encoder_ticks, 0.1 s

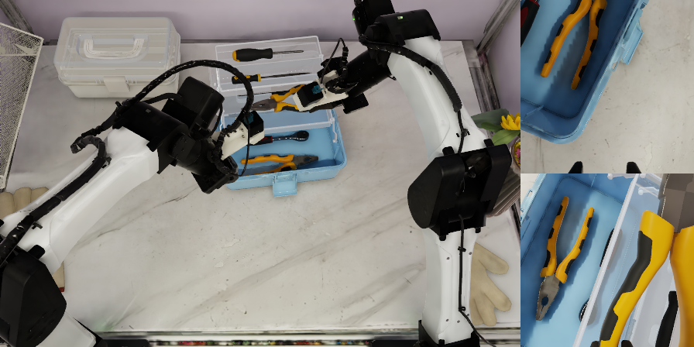R joints 12 135 135 -82 -35 -107, 452 -104 168, 0 59 -80, 85 43 31, 12. L joints -32 100 84 -55 15 24, 317 60 149, 13 -39 -91, -85 -51 10, 21. Camera 1 4 855, 41 0 -91, 0 -100 0
2183,3580,3589,1118,1649,828,12,1688,3190,3004,1422,2224,2325,21

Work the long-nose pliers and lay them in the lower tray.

2183,3580,3589,1118,1649,828,0,1688,3191,3011,1447,2213,2330,20
